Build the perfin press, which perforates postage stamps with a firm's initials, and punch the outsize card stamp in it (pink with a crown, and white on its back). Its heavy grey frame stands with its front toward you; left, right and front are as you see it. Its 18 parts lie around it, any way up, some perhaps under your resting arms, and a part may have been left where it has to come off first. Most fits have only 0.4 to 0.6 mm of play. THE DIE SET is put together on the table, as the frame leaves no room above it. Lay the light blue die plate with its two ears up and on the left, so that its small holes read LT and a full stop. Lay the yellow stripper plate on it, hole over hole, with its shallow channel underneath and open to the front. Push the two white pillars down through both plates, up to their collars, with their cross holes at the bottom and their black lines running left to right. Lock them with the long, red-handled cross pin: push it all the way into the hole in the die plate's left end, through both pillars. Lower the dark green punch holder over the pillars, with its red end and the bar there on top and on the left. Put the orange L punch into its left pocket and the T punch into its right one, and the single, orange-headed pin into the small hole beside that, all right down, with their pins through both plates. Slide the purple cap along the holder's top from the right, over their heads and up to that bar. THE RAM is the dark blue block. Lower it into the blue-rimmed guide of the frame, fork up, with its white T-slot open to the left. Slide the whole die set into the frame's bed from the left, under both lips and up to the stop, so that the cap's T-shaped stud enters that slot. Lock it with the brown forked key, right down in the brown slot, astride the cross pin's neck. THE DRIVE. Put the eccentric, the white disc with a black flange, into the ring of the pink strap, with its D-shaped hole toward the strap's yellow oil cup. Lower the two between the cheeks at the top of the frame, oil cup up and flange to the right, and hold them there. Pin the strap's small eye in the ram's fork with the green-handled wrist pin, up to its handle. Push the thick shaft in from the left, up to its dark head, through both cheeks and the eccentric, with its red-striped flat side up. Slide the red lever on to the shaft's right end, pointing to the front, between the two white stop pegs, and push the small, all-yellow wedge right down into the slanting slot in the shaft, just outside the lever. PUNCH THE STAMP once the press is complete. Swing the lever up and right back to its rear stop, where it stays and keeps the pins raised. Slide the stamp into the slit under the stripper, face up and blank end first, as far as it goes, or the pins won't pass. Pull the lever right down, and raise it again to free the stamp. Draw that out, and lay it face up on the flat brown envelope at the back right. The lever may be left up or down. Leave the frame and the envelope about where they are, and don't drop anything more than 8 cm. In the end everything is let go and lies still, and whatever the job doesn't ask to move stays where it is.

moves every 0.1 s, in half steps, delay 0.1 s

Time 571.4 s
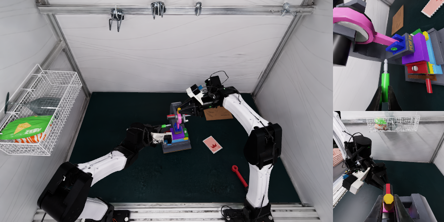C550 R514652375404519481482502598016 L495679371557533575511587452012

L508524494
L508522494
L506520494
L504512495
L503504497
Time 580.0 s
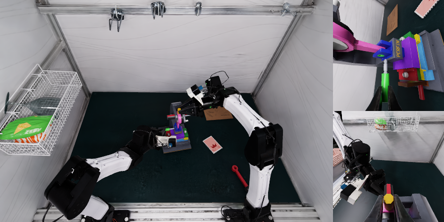C550 R514651375404519482482502598016 L499685370556537574508586450012

L505478504506504496490
L498480506506504496490
L494480506506504496490
L490482505505502498490
L489478502508502496490
L494466504511504493490
L500454506514504490490
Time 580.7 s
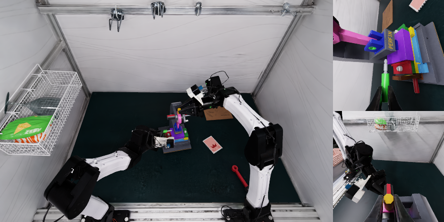C550 R514651375404519482482502598016 L496690369554544572504584446012

L507446509517504487490
L512442508520504486490
L512440508520504486490
L512438508520504486490
L513436511520504486490
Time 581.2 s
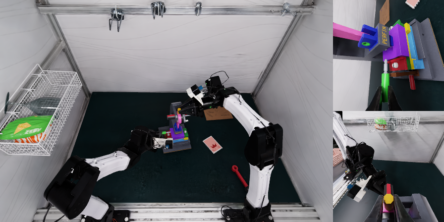C550 R514651375404519482482502598016 L495691369554545571504583445012

L511438510520502486490
L511446512517502487490
L507460511514500490490
L506476508508500494490
L502486505
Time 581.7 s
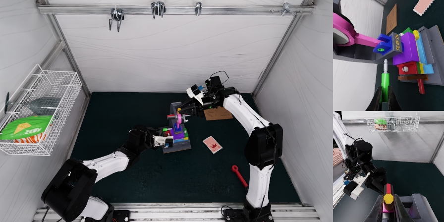C550 R514651375404519482482502598016 L496684370557537573507587451012

L501492503
L501496503
hold
hold
hold
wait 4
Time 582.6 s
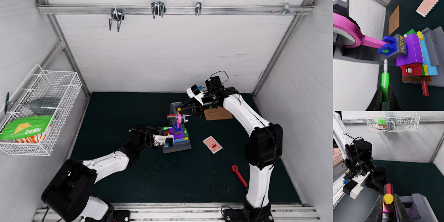C550 R514651375404519482482502598016 L497683370558535574508588452012

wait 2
L504502499
L509500499
L511500500
L511504500
L507508498
L503512499
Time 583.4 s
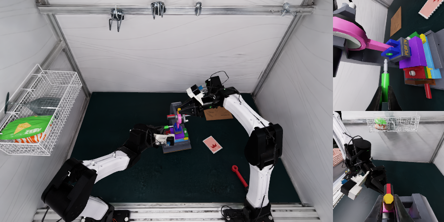C550 R514651375404519482482502598016 L498681371558533574509588454012

L503514499
L503514499
L503514499
L501514498
L500514500
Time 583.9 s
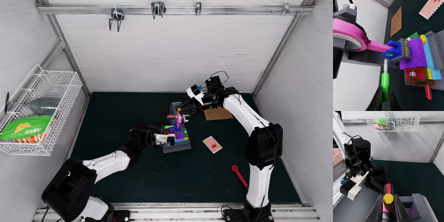C550 R514651375404519482482502598016 L498681371558534574509588453012

L500512500
L501506498
hold
hold
hold
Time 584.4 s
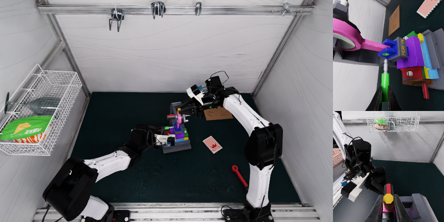C550 R514651375404519482482502598016 L498683371557535574508587452012

hold
L502498501
L506498502
L510498501
L511498504
L508500503
L503500503
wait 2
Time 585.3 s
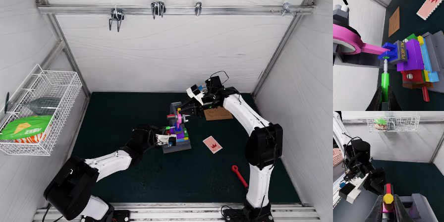C550 R514651375404519482482502598016 L500682371557535574508587452012

hold
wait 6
L504500501500500500508
L506500502
L509500503
L508502503
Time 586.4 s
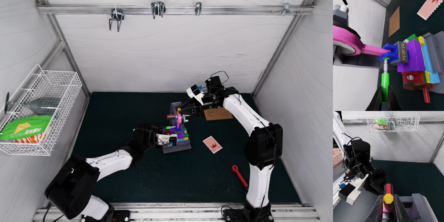C550 R514651375404519482482502598016 L501683371557535574508587452012

L509500503
L508500503
L506500502
hold
hold
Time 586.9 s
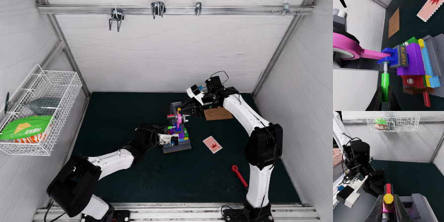C550 R514651375404519482482502598016 L502683371558536574508587452012

hold
L504500501
L508500503
L509500503
L509500503
L506500502
hold
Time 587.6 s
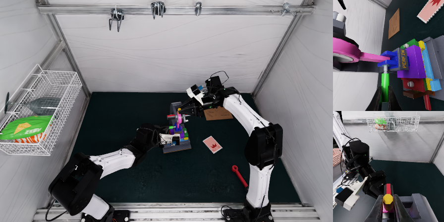C550 R514651375404519482482502598016 L504683372558535574508587452012

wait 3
L502500501
L508500503
L514500503
L516500503
L509500503
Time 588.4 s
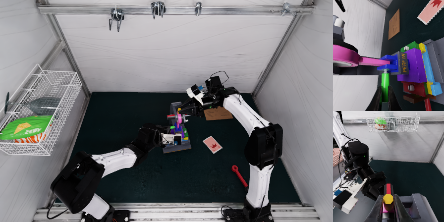C550 R514651375404519482482502598016 L506683372558535574508587452012

hold
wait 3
L504500501
L508500503
L506500502
L504500501
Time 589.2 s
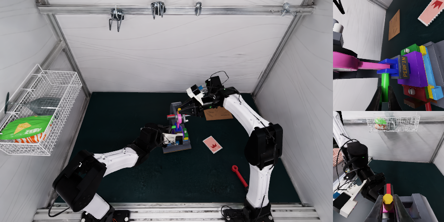C550 R514651375404519482482502598016 L507683372557535574508587452012

L504500501
L504500501
L504500501
L504500501
L504500501
L504500501
L504500501
L504500501
L504500501
L504500501
L504500501
R500500500500500500517 L504500501500502500514
R500500500500500500517 L504500501500502500514
R501500498500498500510 L504500499501502498509
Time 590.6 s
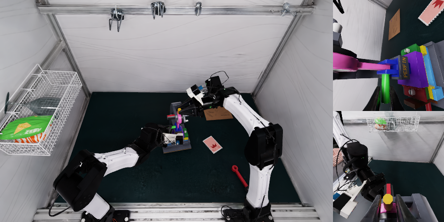C550 R514651375404519482482502598031 L508683373557536574508587452025

L501498496
L499496496
L499498496
L480494474497500501500
L460490452495500502500
